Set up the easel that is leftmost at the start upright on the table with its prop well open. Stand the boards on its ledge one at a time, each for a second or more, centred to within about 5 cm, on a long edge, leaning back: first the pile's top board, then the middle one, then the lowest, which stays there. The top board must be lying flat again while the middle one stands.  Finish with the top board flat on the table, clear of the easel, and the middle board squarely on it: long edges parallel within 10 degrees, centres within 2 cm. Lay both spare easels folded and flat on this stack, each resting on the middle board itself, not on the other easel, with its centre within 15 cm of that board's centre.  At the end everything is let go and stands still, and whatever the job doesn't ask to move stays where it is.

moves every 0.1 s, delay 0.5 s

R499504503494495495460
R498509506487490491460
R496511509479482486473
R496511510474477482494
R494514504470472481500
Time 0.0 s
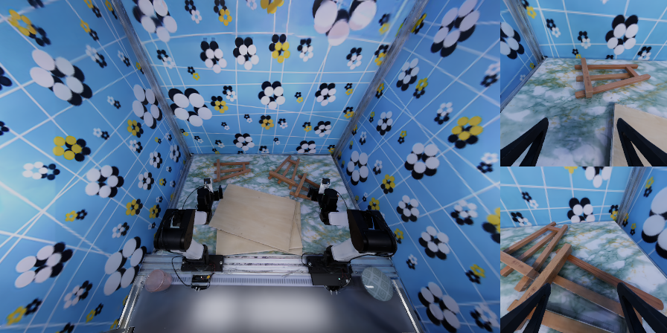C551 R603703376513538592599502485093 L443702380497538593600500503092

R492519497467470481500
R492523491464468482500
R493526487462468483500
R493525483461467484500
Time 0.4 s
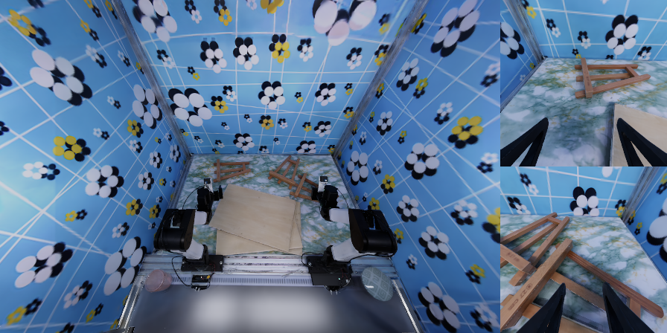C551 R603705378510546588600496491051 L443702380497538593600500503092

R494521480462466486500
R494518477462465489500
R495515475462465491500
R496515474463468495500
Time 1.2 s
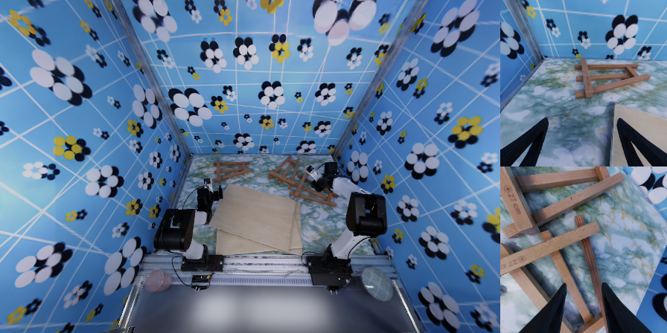C551 R602708386493588547579476557049 L443702380497538593600500503092

R496507480488492502500
R497502485492495502500
R498500489494497502500
R498499491495498502500
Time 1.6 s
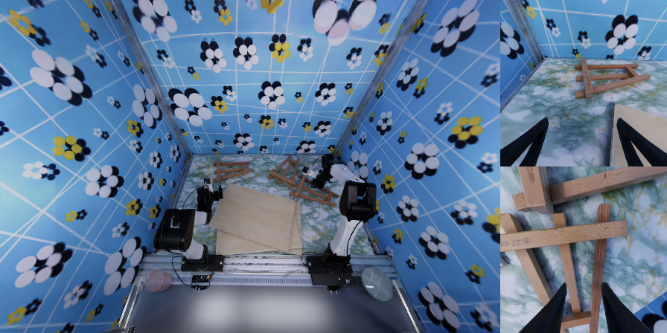C551 R602711385490597520560490579049 L443702380497538593600500503092

R498499492496499502500
R498500493496499502500
R498501494497499502500
R499501497
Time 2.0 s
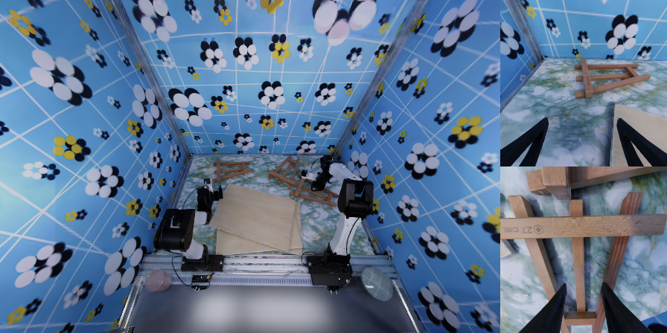C551 R602714382488599511554497584049 L443702380497538593600500503092

hold
hold
hold
hold
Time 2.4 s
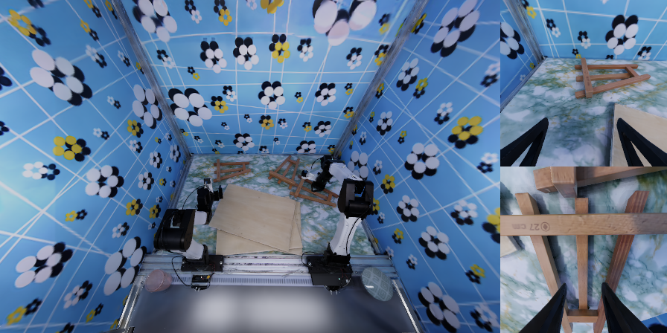C551 R602713380488599508553500585049 L443702380497538593600500503092

hold
R500509502
R500517503
R500522503
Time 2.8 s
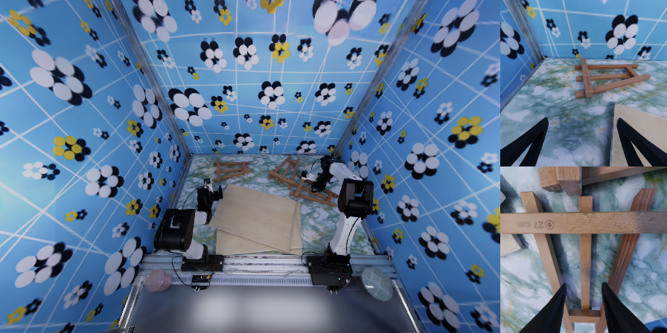C551 R601714379486599506553502585049 L443702380497538593600500503092

R500523502
R500520501
R500516501
R500515501
R499514499
R499515499
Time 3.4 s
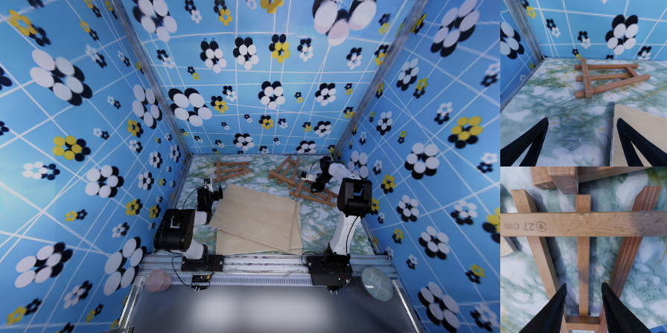C551 R601717380486599506552502585049 L443702380497538593600500503092

R499515498
R499513499
R499510498
R499507498
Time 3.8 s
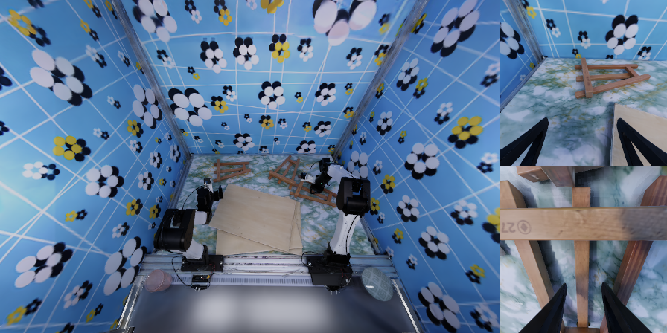C551 R601721381486599506552502585049 L443702380497538593600500503092

R499506497
R499505497
R499505497
R499504497
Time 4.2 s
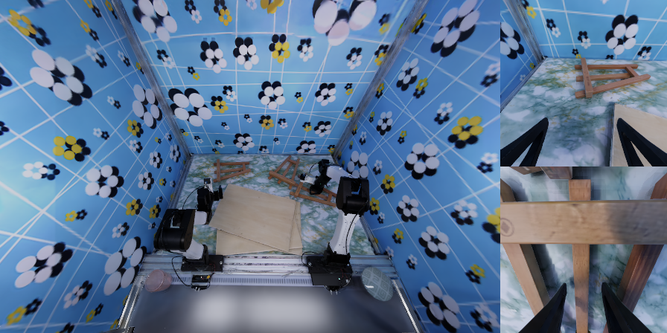C551 R602724381486599507552502585049 L443702380497538593600500503092

R499502499
hold
hold
hold
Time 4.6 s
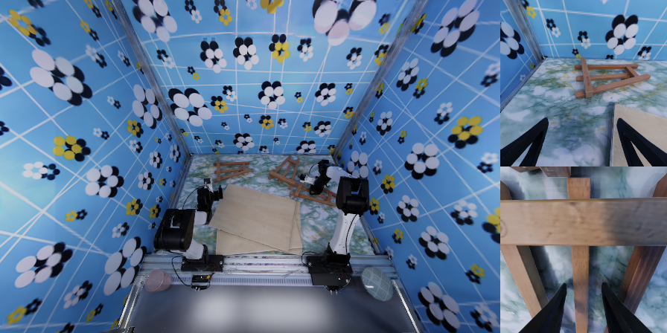C551 R601724381486599507552501585049 L443702380497538593600500503092

R499500500500500499460
R499500500500500499460
R499500499500500500471
R501500500500500499483
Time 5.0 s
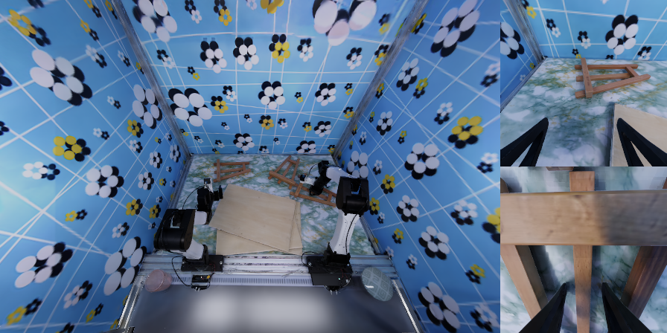C551 R601725380486599506552502585049 L443702380497538593600500503092

R501500500500500499483
R500500500500500499483
hold
hold
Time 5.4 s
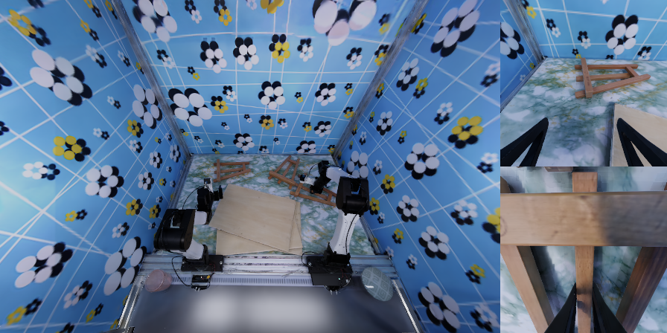C551 R601725380486599507552502585019 L443702380497538593600500503092

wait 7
R506490497502500501490
R511481494503499503490
R516475483503496504490
R520470474503493504490
R518470465503490504490
R511471462503487504490
R506475464504486504490
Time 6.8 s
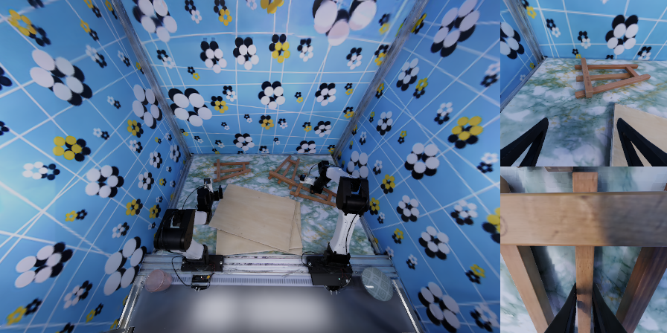C551 R602725380486599507552501585019 L443702380497538593600500503092

R503479463503486503490
R503482462503486503490
R503483463503486503490
R503485462503487502490
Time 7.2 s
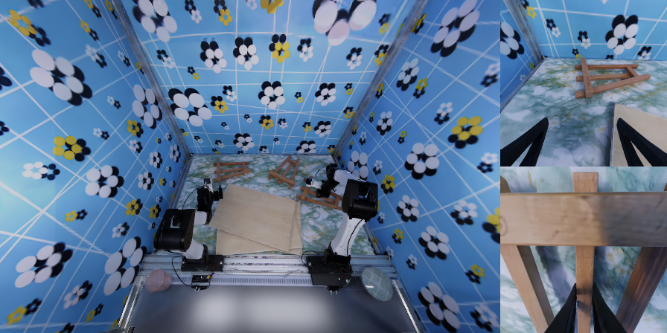C551 R609722370486599505550503586019 L443702380497538593600500503092

R502487461502487502490
R501489463502487502490
R503491465503486501490
R503493469503486501490
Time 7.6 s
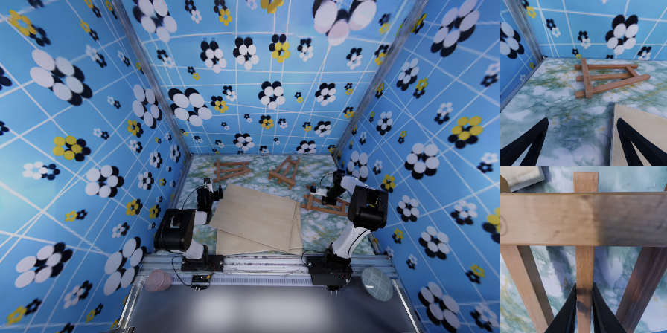C551 R612720357485599502541504591019 L443702380497538593600500503092

R503494473503486501490
R503494480504488501490
R502493489504490501490
R502496495503493500490
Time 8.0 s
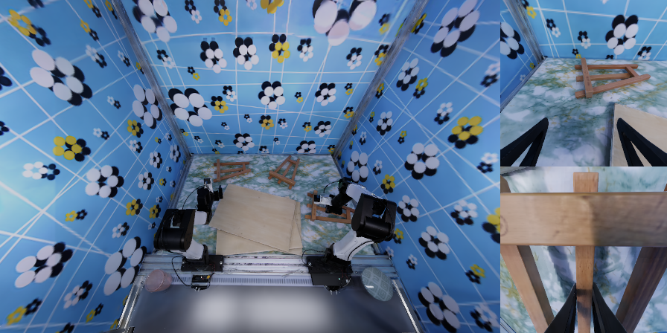C551 R613720343484599500532505595019 L443702380497538593600500503092

R502499501503495500490
R502501501502497500490
R502502501
R502503500501499501490
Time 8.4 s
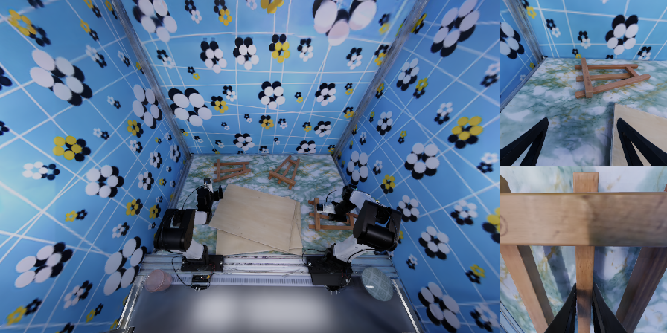C551 R614721333484599498523506597019 L443702380497538593600500503092

R502504500500499501490
R500503500
R500502501
R499501501
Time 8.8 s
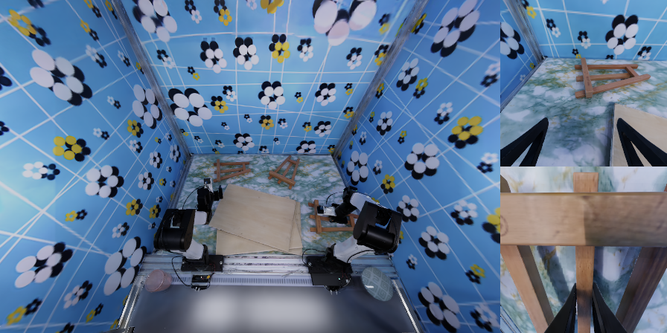C551 R615722332486599498519505598019 L443702380497538593600500503092

hold
hold
hold
hold
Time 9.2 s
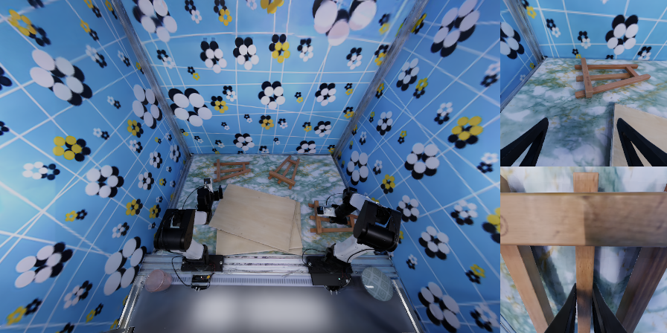C551 R616724332487599498519505598019 L443702380497538593600500503092

R497498500500499503530 L509502516495500499460
R495497500500500504530 L518504532490499498460
R495495500500500503525 L532504552484499498473
R495494500500500503500 L540506560480497497494
R496485500500500503500 L543512555477495497500
R497475500500500503500 L543518547474494498500
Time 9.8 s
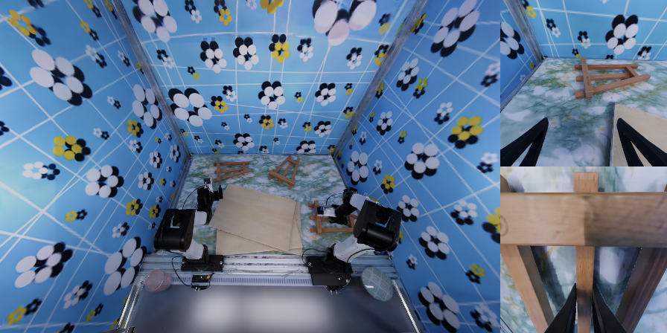C551 R616725332486599498519504598020 L443703380497538592600500503084

R499462501501500503500 L541523539474494498500
R500451502502500503500 L541524535474493498500
R491452509502505502500 L539525530476493498500
R481458515501510501500 L538525525477493498500
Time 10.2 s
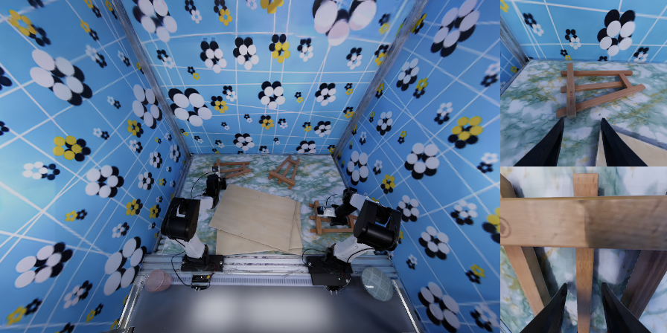C551 R615725332486599498519505598047 L456700398501547588600498500049

R467465523501518502500 L534524519478493498500
R458467530502524502500 L530523515479493499500
R454467533503529502500 L521523509481493500500
R452467534505533502500 L514523504482494502500
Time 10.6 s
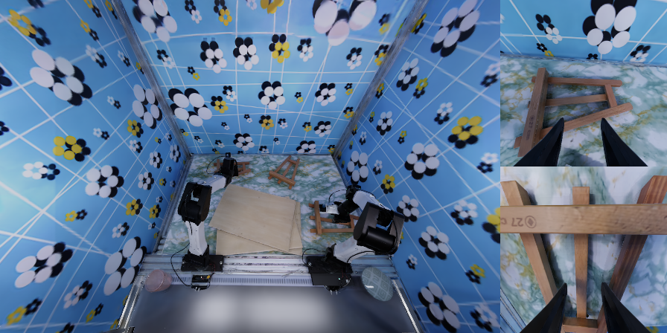C551 R617716334486599499519503598047 L473700416501562578600495502049

R451470533506535502500 L505526497484494503500
R451474532506536502500 L501528495487495503500
R453479534508536501500 L498524492490496503500
R455483538511537500500 L498518493493497502500
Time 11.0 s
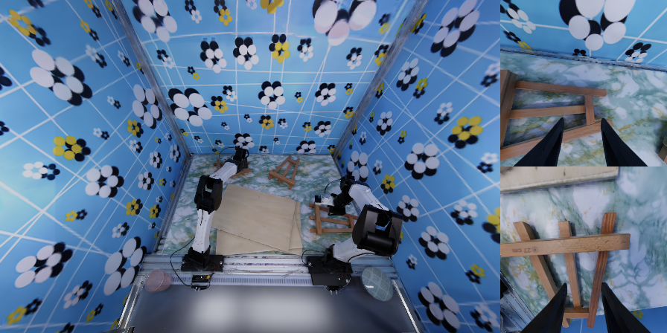C551 R609708342488599502530502595047 L487703428502573568599492507049

R455490541514538499500 L499511495496498502500
R455494543517539499500 L500506498498498501500
R457494547519541500500 L500505499
R458493552522543502500 L500504499
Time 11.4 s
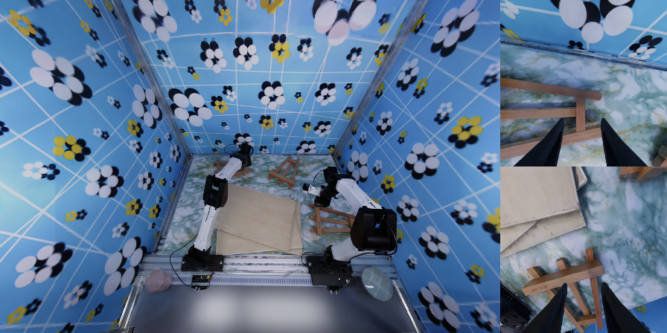C551 R593702351489599509554498584047 L490707430499580559599493511049

R461492556523545504500 L500504499
R463492556524547505500 L500504499
R466494557524549506500 L499504500
R469496557524550507500 L499502500
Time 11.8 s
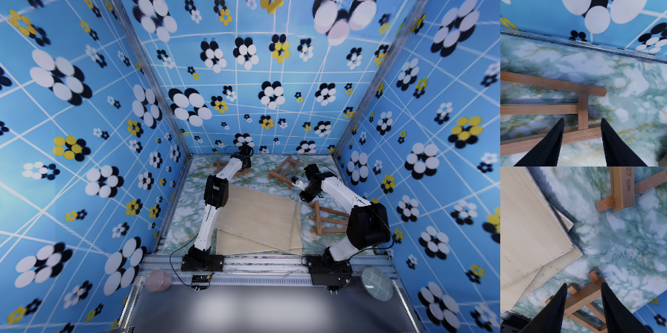C551 R578702359497598518576490565047 L490710429498583556599494512049

R472500556525551508500
R475504555526551508500
R478506549527548508500 L500498501
R480507543527544508500
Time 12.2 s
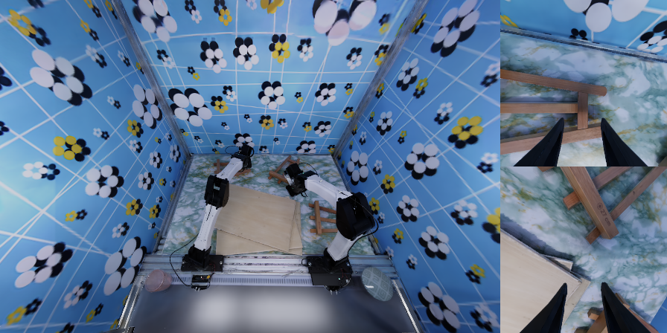C551 R565705371508595531593482531047 L490711428497583556599495513049

R485504534524535507500
R489502529522528506500
R493495521517518504500
R495489516513512503500
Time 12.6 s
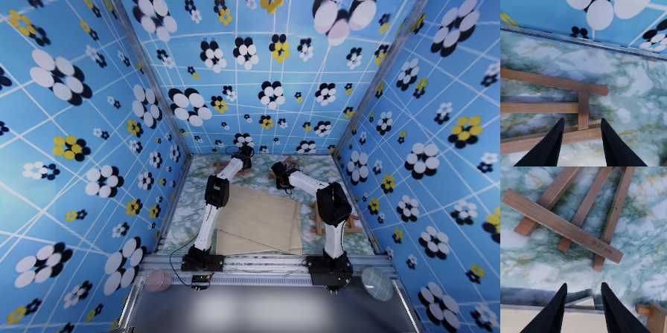C551 R556711386522589540597483484047 L490711428496583555599495514049

R495486513510507502500
R494485512509504501500
R495488510508503500500
R495489508507502500500
